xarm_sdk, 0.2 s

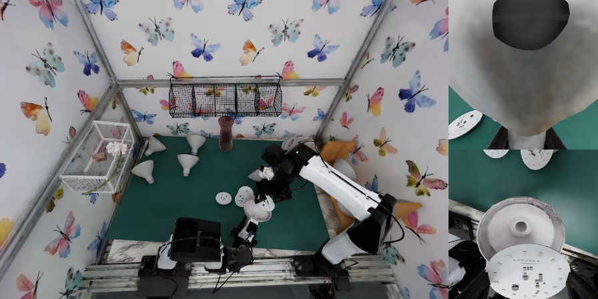R 181 -82 220, -17 30 -94, 15 -93 -33, 77. L 155 -29 96, 91 -41 -10, -42 -88 -23, 34. Camera -149 81 885, 66 0 -75, 0 -100 1
right.set_servo_cartesian([181.2, -81.8, 220.2, -160.7, 6.5, 11.5])
right.set_gripper_position(712)
left.set_servo_cartesian([155.0, -29.2, 96.2, -113.1, -75.7, -91.9])
left.set_gripper_position(311)

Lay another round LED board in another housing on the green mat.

right.set_servo_cartesian([177.9, -73.2, 217.7, -159.8, 8.4, 10.2])
right.set_gripper_position(616)
left.set_servo_cartesian([149.1, -32.2, 103.8, -108.2, -76.6, -96.1])
left.set_gripper_position(0)
